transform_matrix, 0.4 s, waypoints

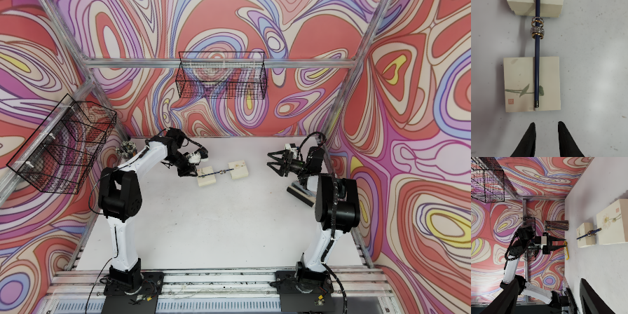R 432 -213 184, 38 92 -6, -1 -6 -100, 63. L 426 126 102, 9 -42 -90, -96 -27 3, 25. Camera -120 -60 878, 63 0 -77, -1 -100 0
right matrix: 0.924 -0.010 0.381 0.432 -0.381 -0.064 0.922 -0.213 0.015 -0.998 -0.063 0.184; gripper: 0.063
left matrix: 0.259 -0.962 0.089 0.426 -0.864 -0.271 -0.423 0.126 0.431 0.033 -0.902 0.102; gripper: 0.025

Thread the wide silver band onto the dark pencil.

right matrix: 0.925 -0.009 0.380 0.432 -0.380 -0.064 0.923 -0.213 0.016 -0.998 -0.062 0.185; gripper: 0.064
left matrix: 0.235 -0.968 0.087 0.400 -0.864 -0.249 -0.438 0.146 0.446 0.028 -0.895 0.129; gripper: 0.026
